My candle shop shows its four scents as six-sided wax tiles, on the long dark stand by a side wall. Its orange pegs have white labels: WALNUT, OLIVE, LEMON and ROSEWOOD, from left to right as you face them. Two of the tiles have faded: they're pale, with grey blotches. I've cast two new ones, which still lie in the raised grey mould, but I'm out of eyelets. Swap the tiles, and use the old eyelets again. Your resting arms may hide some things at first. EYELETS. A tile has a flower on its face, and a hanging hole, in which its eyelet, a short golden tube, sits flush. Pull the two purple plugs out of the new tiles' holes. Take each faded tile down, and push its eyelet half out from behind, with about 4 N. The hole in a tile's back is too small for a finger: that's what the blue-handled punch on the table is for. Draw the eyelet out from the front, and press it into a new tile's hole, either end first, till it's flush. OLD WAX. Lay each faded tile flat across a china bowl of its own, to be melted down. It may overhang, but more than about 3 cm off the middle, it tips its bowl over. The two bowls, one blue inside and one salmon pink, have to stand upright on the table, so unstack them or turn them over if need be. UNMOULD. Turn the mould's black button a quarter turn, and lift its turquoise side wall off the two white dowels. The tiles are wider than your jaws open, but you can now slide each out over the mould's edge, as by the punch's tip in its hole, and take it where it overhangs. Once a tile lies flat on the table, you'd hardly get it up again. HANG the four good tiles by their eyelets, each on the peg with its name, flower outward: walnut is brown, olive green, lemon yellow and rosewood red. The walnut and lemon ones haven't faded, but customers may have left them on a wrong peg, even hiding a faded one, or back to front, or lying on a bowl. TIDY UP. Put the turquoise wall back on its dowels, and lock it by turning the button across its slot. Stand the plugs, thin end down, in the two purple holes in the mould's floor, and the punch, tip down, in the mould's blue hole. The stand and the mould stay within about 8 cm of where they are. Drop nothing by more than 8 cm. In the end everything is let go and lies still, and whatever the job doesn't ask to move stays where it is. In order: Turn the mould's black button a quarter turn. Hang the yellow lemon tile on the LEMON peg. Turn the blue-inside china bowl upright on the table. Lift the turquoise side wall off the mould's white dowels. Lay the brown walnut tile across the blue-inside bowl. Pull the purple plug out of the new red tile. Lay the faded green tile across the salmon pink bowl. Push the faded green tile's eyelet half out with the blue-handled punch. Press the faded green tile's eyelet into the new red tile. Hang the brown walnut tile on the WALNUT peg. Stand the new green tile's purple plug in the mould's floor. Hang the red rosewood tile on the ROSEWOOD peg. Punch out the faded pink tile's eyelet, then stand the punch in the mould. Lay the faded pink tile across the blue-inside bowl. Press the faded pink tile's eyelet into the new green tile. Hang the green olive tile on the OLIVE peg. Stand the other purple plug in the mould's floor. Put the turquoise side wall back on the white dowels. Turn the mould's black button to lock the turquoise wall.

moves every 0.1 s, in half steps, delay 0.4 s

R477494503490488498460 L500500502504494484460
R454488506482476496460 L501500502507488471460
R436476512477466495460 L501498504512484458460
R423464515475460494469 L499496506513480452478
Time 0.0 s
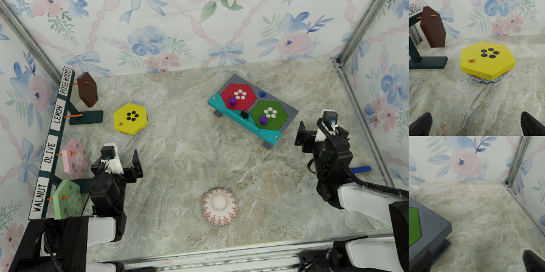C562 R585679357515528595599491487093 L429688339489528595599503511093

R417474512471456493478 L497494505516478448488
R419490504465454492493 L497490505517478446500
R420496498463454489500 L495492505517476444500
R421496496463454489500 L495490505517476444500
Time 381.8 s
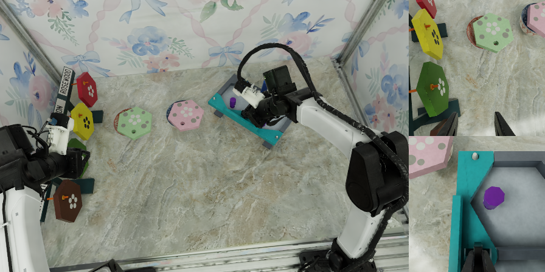C562 R529683370453580537561500579008 L415657324512579560599495487038

R498500500498502501515
R498500500500502502512
R495494505
R494490507505500503500
R494490507506500501500
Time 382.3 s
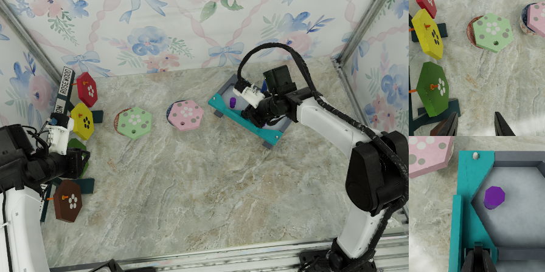C562 R529684369453581536561501579015 L415657324512579560599495487038

R504474499506500501500
R517458490
R533440481
R547424474506502501500
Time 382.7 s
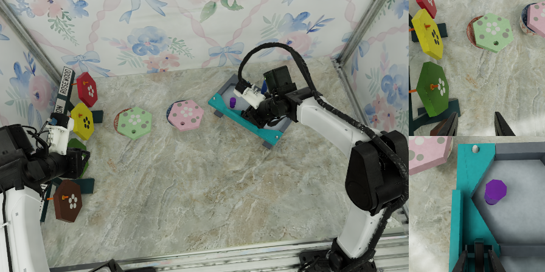C562 R530684369453581534562503578022 L415657324512579560599495487038

R565418476506508501500
R575426478504510499500
R579444477500512498500
R563464478497510497500
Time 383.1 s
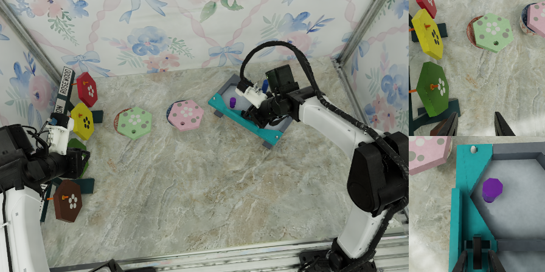C562 R532682369453581535563503577022 L415657324512579560599495487038

R553468477499508498500
R544468479499506498500
R541466481
R539466482502504499500
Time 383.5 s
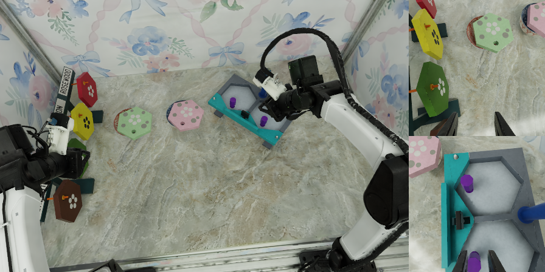C562 R543671368455579541569502572022 L415657324512579560599495487038

R532464485
R524462487506502499500
R519464488
R519466488
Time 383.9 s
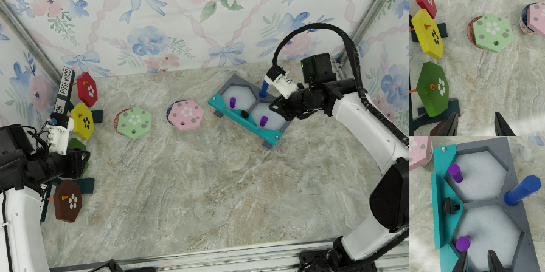C562 R550669367458581541573504568022 L415657324512579560599495487038

R521466490504500499500
R521464490507500497500
R514462491509500498500
R508466492509498498500
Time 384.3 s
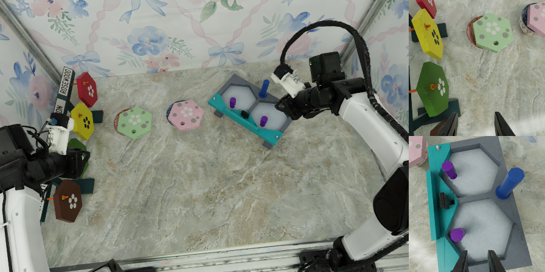C562 R554667366459581542575504566022 L415657324512579560599495487038

R506470491507498497500
R506474493507498497500
R506474493507498497500
R505472495507498497500
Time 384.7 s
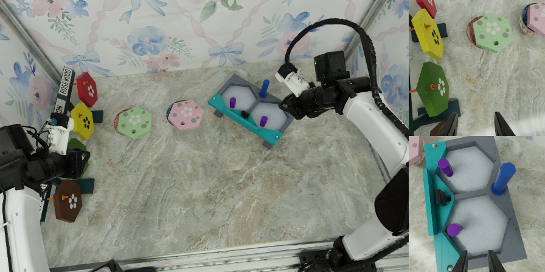C562 R556666366459581542576504565022 L415657324512579560599495487038

R505474495506498499500
R505482497
R502494499
hold
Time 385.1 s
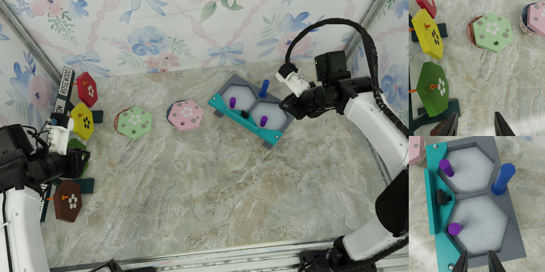C562 R556665366459581542576504565022 L415657324512579560599495487038

R498506500
R500506500
R500506500
R498506500
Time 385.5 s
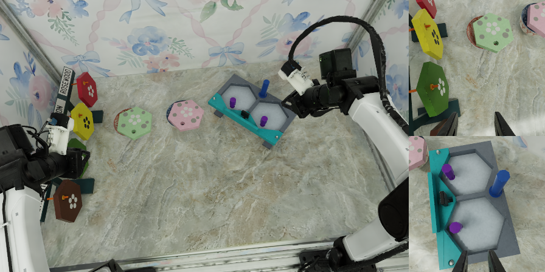C562 R557662365459580545575501566022 L415657324512579560599495487038

R498506500
R498506500
R500506500
R500506500
R500506500
R500506500
R500504500
R500506500
R500506500
R500504500
R498504500
R500504500
R500504500
R500504500
R500504500
R500504500
R500504500
R500504500
R500504500
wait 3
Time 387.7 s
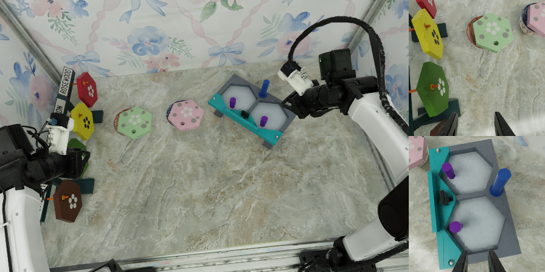C562 R557662365459580544575502566022 L415657324512579560599495487038

done
